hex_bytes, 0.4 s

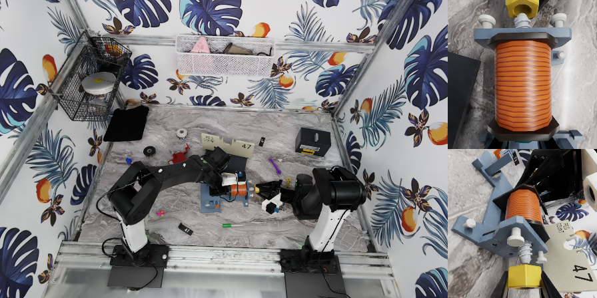R 163 888 405, -91 22 34, -2 -87 50, 30. L 28 882 399, 44 90 3, 6 0 -100, 26. Camera 936, 2 83 56, 100 -2 0

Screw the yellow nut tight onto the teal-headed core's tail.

8087FA8117E88077E3D63800800800800800800DDB
